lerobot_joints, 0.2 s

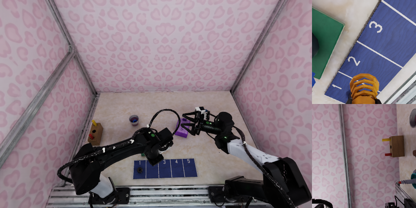R joints 15 74 33 38 -55 90, 293 -82 258, 34 94 -4, -7 -2 -100, 79. L joints -56 88 65 -64 0 2, 151 78 110, 2 -3 -100, -84 -54 0, 22. Camera -115 61 884, 64 0 -77, -1 -100 -1
{"right_j1.pos": 14.8, "right_j2.pos": 73.7, "right_j3.pos": 32.9, "right_j4.pos": 37.7, "right_j5.pos": -55.1, "right_j6.pos": 90.4, "right_grip.pos": 86, "left_j1.pos": -56.1, "left_j2.pos": 88.1, "left_j3.pos": 65.0, "left_j4.pos": -64.2, "left_j5.pos": -0.1, "left_j6.pos": 1.7, "left_grip.pos": 24}

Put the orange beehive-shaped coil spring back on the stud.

{"right_j1.pos": 14.8, "right_j2.pos": 73.7, "right_j3.pos": 32.9, "right_j4.pos": 37.7, "right_j5.pos": -55.1, "right_j6.pos": 90.4, "right_grip.pos": 87, "left_j1.pos": -49.5, "left_j2.pos": 88.9, "left_j3.pos": 81.1, "left_j4.pos": -79.6, "left_j5.pos": -0.2, "left_j6.pos": 8.7, "left_grip.pos": 20}
